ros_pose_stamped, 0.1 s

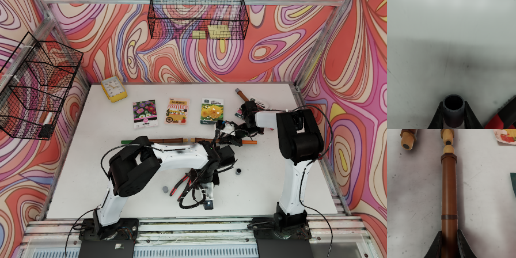R 367 -118 18, 2 71 -70, 100 -3 0, 18. L 152 -33 14, -8 1 -100, -9 100 1, 21. Camera -144 14 854, 57 -1 -82, -1 -100 1
right_pose: {position: {x: 0.3670, y: -0.1182, z: 0.0178}, orientation: {x: -0.663, y: -0.643, z: -0.275, w: 0.268}}
right_gripper: {position: 0.0185}
left_pose: {position: {x: 0.1523, y: -0.0333, z: 0.0145}, orientation: {x: 0.045, y: -0.998, z: -0.004, w: 0.042}}
left_gripper: {position: 0.0207}

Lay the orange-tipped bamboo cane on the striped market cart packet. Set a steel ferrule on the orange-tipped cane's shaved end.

right_pose: {position: {x: 0.3689, y: -0.1172, z: 0.0631}, orientation: {x: -0.661, y: -0.643, z: -0.280, w: 0.266}}
right_gripper: {position: 0.0000}
left_pose: {position: {x: 0.1550, y: -0.0330, z: 0.0578}, orientation: {x: 0.047, y: -0.998, z: 0.005, w: 0.036}}
left_gripper: {position: 0.0000}
